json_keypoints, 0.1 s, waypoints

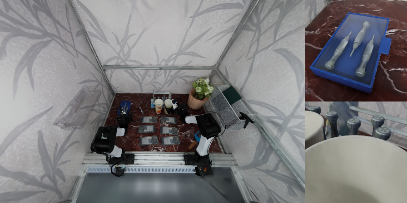R 464 -115 122, 76 59 -28, 62 -79 1, 94. L 370 339 80, 85 28 -44, 29 -96 -5, 94. Camera -111 53 895, 63 1 -77, 1 -100 0
{"right": {"points": [373.1, -185.2, 155.8, 429.1, -69.6, 121.7, 499.3, -159.6, 123.0]}, "left": {"points": [267.6, 305.7, 132.9, 386.3, 284.8, 76.9, 353.4, 394.0, 82.9]}}

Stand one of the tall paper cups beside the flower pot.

{"right": {"points": [373.1, -180.9, 155.1, 433.7, -68.2, 123.3, 498.7, -156.0, 123.6]}}
